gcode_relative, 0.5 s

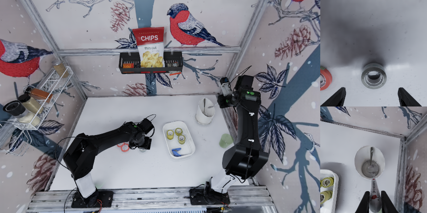R 414 -393 295, 64 8 -76, 20 -98 6, 15. L 270 62 56, 15 -3 -99, -17 -99 0, 74. Camera -115 -51 886, 64 -1 -77, -2 -100 -1

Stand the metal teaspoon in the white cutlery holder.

T1 G91 G1 X9.5 Y-2.1 Z-51.8 A1.1 B11.4 C0.3 S0.0
T2 G91 G1 X4.4 Y-5.1 Z-30.2 A-0.9 B-0.9 C0.0 S75.1
